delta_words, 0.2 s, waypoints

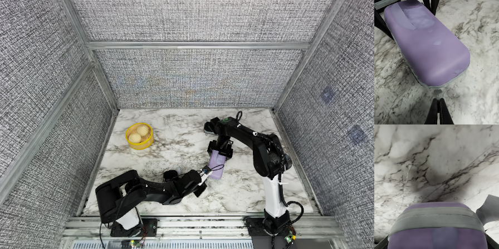R 173 838 456, -6 98 -17, 95 0 -32, 83. L 86 838 325, 63 61 49, 60 2 -80, 3. Camera 887, 0 77 64, 100 0 0

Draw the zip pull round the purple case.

R left 3 down 1 away 4 ccw 11 tipright 1 close 10 L right 7 up 3 cw 12 tipright 1 close 3
